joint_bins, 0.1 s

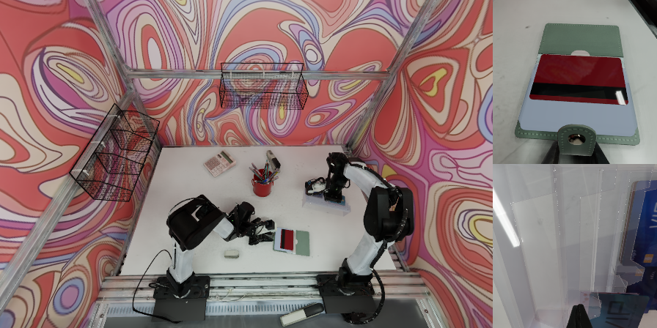R joints 0 104 77 -64 1 -75, 325 -305 82, -3 -1 -100, 96 -26 -2, 0. L joints -45 111 35 32 43 32, 184 -41 13, -10 -85 -51, -99 11 2, 21. Camera -124 74 888, 63 -1 -77, -2 -100 1

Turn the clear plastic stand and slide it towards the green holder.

128 128 128 128 128 128 0 128 128 128 128 128 128 39
